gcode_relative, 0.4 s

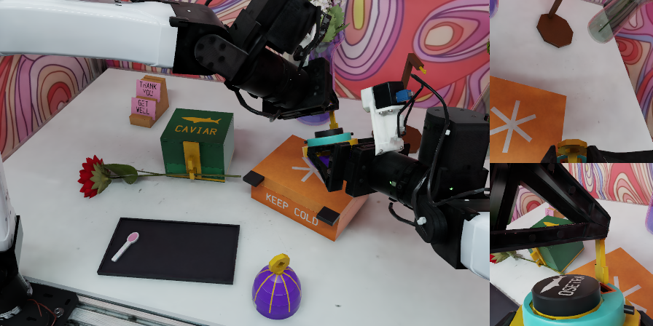R 262 -135 189, 63 74 -24, 69 -67 -25, 80. L 308 -110 236, 62 -52 -59, -23 -84 49, 19. Camera -243 -130 566, 74 20 -64, 26 -97 0

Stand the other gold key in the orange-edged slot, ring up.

T1 G91 G1 X0.0 Y0.0 Z0.0 A0.0 B0.0 C0.0 S39.6
T2 G91 G1 X-1.7 Y-1.0 Z-7.3 A0.0 B0.0 C0.0 S0.0
